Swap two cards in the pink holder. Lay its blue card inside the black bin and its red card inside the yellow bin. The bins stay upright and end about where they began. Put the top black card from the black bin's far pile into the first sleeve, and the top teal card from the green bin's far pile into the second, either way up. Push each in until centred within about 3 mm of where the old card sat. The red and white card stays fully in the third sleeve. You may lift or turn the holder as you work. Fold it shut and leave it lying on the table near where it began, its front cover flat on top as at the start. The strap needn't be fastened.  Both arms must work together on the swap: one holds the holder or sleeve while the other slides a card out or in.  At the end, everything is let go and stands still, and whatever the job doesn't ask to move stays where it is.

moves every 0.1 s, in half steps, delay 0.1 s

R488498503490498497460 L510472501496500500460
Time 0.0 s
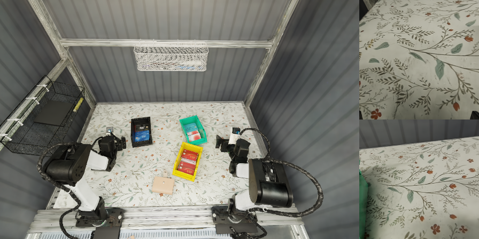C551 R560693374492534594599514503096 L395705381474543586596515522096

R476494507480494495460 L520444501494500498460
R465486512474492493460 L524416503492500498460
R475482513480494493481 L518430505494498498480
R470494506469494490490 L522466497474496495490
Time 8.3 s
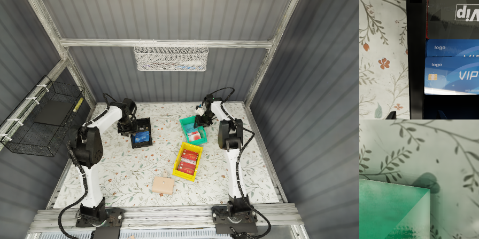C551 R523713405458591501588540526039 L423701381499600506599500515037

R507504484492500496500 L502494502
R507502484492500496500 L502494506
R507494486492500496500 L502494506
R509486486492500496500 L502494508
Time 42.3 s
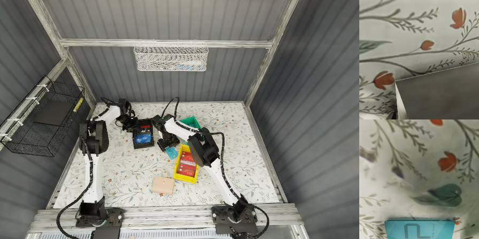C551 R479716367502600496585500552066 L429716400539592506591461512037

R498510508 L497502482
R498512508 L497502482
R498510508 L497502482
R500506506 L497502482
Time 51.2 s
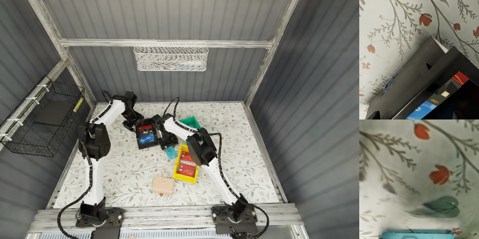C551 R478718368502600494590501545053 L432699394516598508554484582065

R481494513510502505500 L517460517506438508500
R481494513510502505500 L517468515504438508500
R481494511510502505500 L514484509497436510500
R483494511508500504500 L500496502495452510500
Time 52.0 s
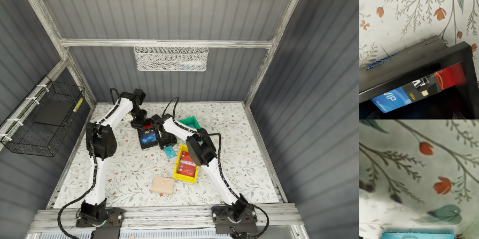C551 R476718369501600497590500543053 L439696396506599511509488599065

R498496500 L504492498495456512500
R498496500 L500494496495462512500
R498496500 L496494494497474510500
R498496500 L488492491498484508500
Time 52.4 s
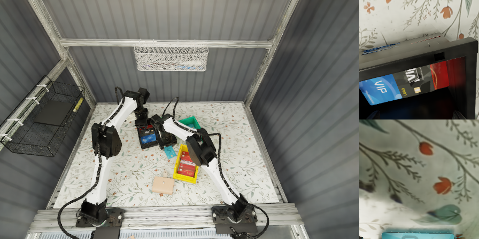C551 R476718369501600498590500543053 L441696396502599510492490599065

R498496500 L486490495500490508500
R498496500 L486490497500494508500
R498496500 L488490499502496508500
R498496500 L490492501502498506500
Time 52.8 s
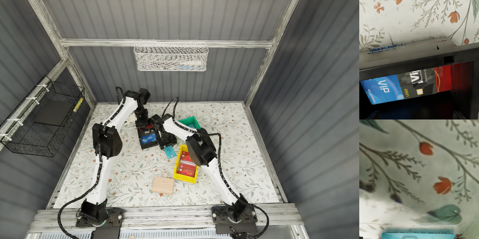C551 R476718369501600498590500543053 L441695395500600509488491599065

R498496500 L494496500
R498496500 L498496500
R498496500
R498496500
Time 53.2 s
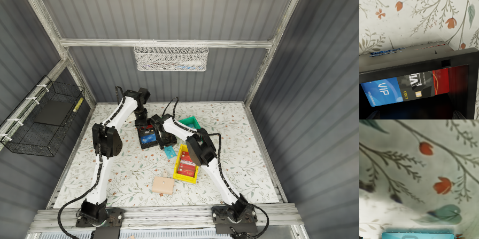C551 R476718369501600498590500543053 L440695395498600509487491599065

R498496500
R498496500
R498496498
R498496498
R498496498
R498496500
R498496500
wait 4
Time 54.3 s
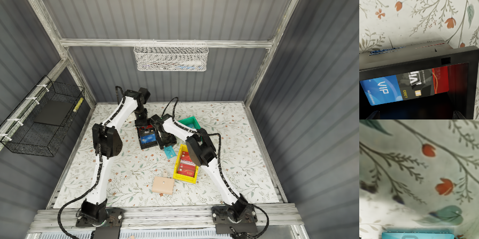C551 R476718370501600498590500543053 L440695395498600509487491599065

hold
hold
hold
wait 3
R502500498498500500514 L501508486494498498506
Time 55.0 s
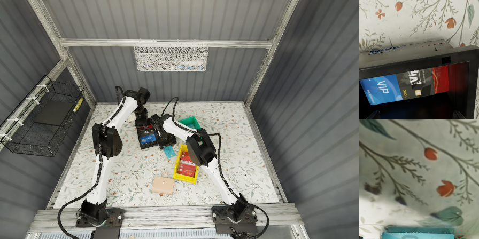C551 R475717370500600499590500544053 L440695395498600509487491599065

R502500498498500500513 L502514472486496497506
R504500498498500500508 L500528468484496497500
R504502496 L496538468486496497500
R504502498 L487540473488496499500
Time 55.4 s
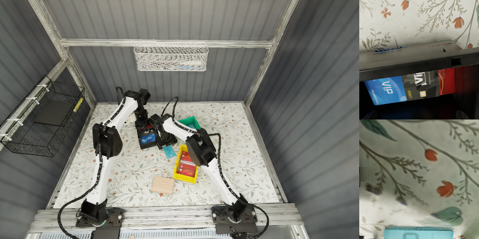C551 R475717370500600499590500544066 L440697393498600505487495599071

R504502496 L482524491
R504496496 L476494507506496496500
R504488498 L469484508508498496500
R510478501 L459474508508498496500
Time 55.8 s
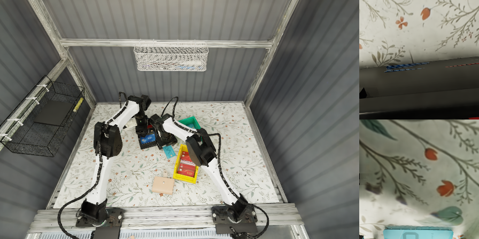C551 R475717370500600499590500544066 L439706390497600498486502599071

R514468503 L456466508510500497500
R520460503 L454464505510500497500
R524450503 L454466503508502498500
R522424505506502504500 L456470504506502498500
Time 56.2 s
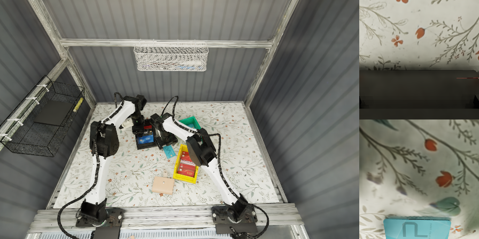C551 R476715369502600497589500545066 L433706390499600499485501599071

R518402505510504507500 L456472502506502498500
R512380501514504509500 L464474500
R510370499516502509500 L472474498
R510372497516502509500 L482472499
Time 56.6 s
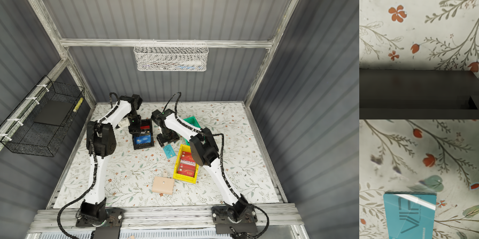C551 R478706369500600499589500545066 L429705391500600499485501599071

R510378495514502507500 L486472497
R523388477516502507460 L486472497
R532396462522500509460 L488474499
R534422464518502507460 L490482501
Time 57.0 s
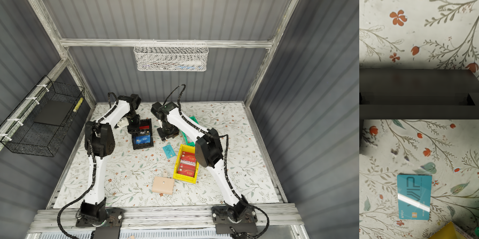C551 R480692368496600504589502545038 L428703391500600500486500599071

R528436462525500511473 L496494500
R524460459531498514484
R529478454527498512500 L500504498
R527468455533496518500 L514504503
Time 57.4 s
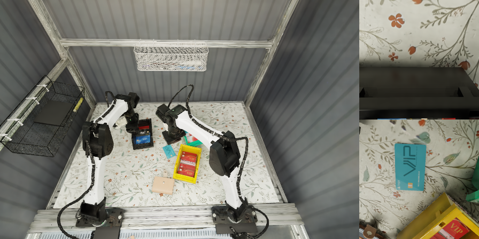C551 R487685357494599509588501547000 L427701391500600502485498599071

R520460465539498522500 L528502508
R522466467535498520500 L531500510
R518464471535498518500 L535500512498498502495
R513470479533498518500 L534512506494498502495
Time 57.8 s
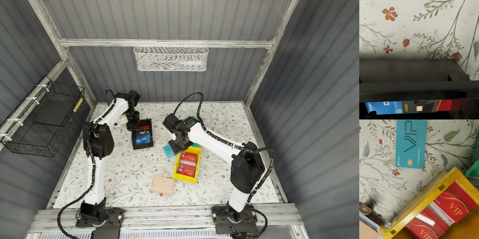C551 R493682347488597519586501550000 L429698393500600506486494599070

R515476477529500516500 L528520502492496504500
R513478483525500513500 L522520499492496504500
R509478490523502513500 L518520499494496504500
R504482500518504509500 L514520499494496502500
